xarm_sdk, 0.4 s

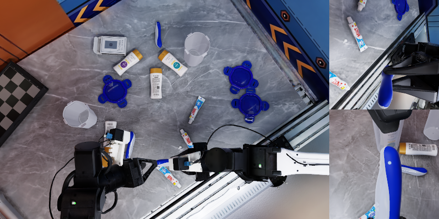R 171 -44 176, 42 72 -56, 87 -50 0, 21. L 211 24 228, -19 -75 -64, -31 -57 76, 46. Camera 216 -34 1023, 12 -8 -99, -56 -83 0
right.set_servo_cartesian([170.6, -44.5, 176.1, -179.9, -56.2, 59.8])
right.set_gripper_position(197)
left.set_servo_cartesian([211.4, 24.4, 228.0, 129.9, -7.0, -20.4])
left.set_gripper_position(420)

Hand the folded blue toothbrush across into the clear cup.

right.set_servo_cartesian([171.0, -41.8, 180.9, -179.9, -57.3, 60.3])
right.set_gripper_position(0)
left.set_servo_cartesian([209.5, 23.0, 229.3, 129.3, -6.9, -20.7])
left.set_gripper_position(427)
